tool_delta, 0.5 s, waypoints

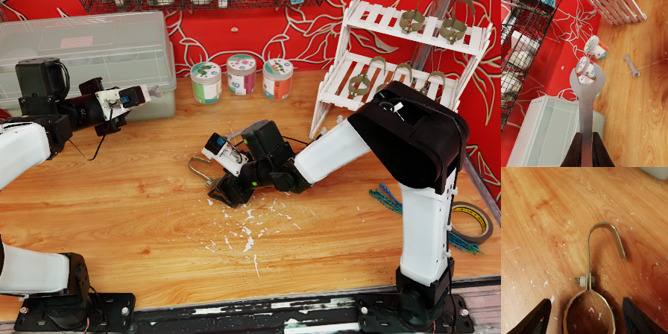R -62 679 541, -69 64 34, 43 0 90, 69. L -228 494 608, 59 32 74, 28 78 -56, 10. Camera 708, 1 76 65, 100 -1 0

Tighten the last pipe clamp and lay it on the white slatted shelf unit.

R486499502500497501501 L500500500500500500490
